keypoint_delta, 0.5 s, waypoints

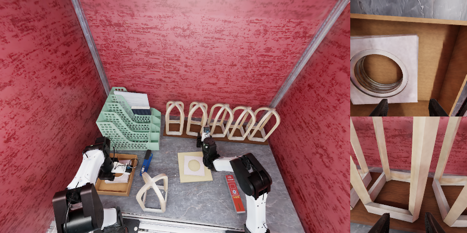R 204 772 583, -4 22 98, 100 -3 4, 39. L -304 783 314, 0 100 0, 0 0 -100, 45. Camera 872, 2 72 69, 100 -3 0

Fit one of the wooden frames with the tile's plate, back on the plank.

R499498502512485505503488500 L500500500500500495500500504
